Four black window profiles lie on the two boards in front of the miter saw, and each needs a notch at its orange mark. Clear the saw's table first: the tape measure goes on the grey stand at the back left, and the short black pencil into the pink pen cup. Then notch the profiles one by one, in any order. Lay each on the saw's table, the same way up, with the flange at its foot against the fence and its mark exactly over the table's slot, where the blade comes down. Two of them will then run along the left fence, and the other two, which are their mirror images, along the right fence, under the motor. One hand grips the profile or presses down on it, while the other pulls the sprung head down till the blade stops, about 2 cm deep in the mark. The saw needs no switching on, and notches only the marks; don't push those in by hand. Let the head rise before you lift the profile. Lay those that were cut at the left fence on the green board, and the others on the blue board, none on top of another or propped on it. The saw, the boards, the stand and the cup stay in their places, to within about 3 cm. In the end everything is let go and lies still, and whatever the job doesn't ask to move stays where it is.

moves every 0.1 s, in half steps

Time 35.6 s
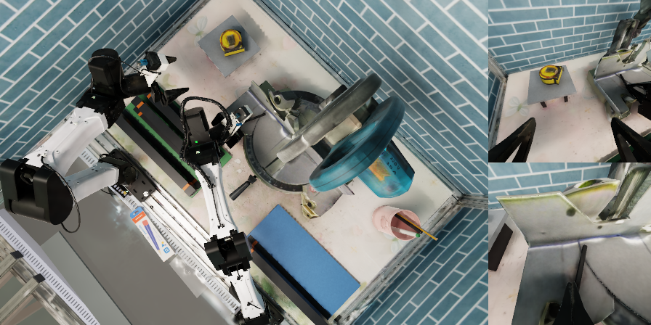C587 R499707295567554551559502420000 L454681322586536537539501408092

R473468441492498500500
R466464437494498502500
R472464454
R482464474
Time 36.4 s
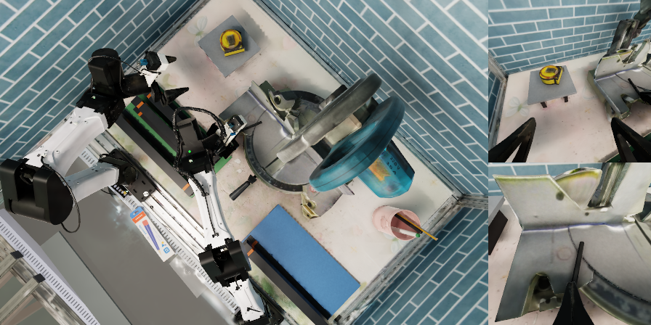C587 R496707286567557548560497420000 L454681322586536537539501408092

R496464495
R495468497505500503500
R494476500
R494490502
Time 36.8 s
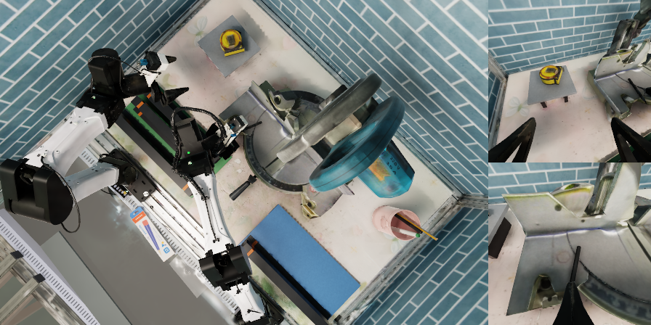C587 R496702286566557549560500420000 L454681322586536537539501408092

R494502502
R497504503
R499502504
R499502504
R501502504
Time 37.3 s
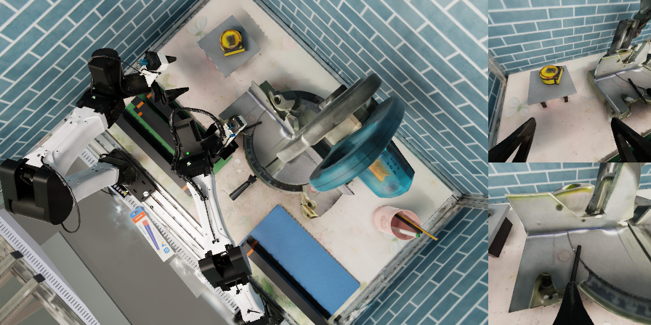C587 R495702286566557550560500420000 L454681322586536537539501408092

R501504504
R501506502
R501506502
R501506502
R501506502
R501506502
R500508500
R500508500
R500508500
R504512501503506495525
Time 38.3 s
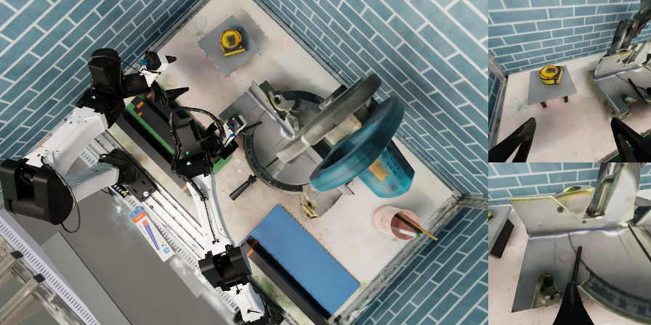C587 R495701286566556550560501420004 L454681322586536537540501408092

R509514502506512490525
R516518504511522480517
R521518500513530473500
R521520494511530474500
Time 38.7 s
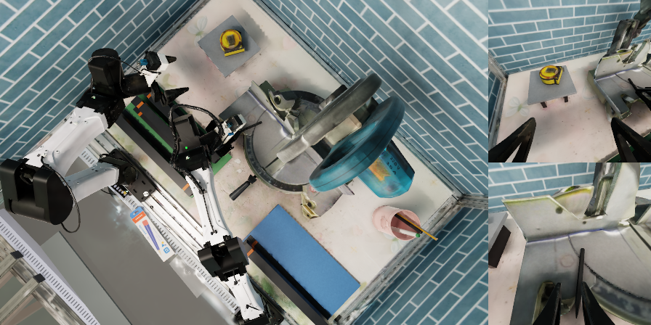C587 R496705289572550547553503415024 L454681322586536537540501408092

R521518488507526475500
R520516482503518480500
R518514484502512485500
R513520486499506488500
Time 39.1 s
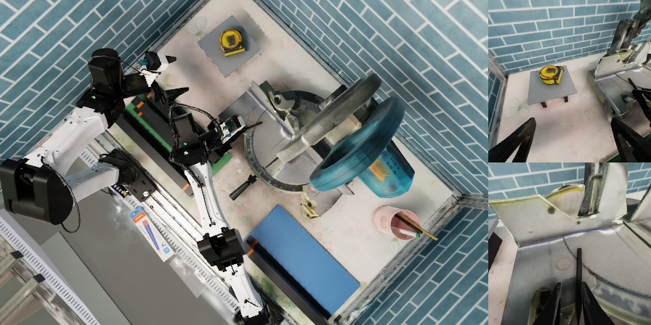C587 R497707289578545543547503412024 L454681322586536537540501408092

R511528488497504490500
R509524489497504490500
R508514491500504492500
R508512491498504492500
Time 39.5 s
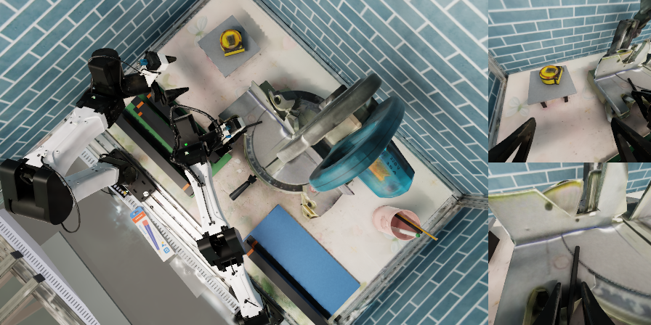C587 R498708289579544543547503412024 L454681322586536537540501408092

R508512491498504492500
R507512490498504492500
R507512490496504493500
R508512491496502493500
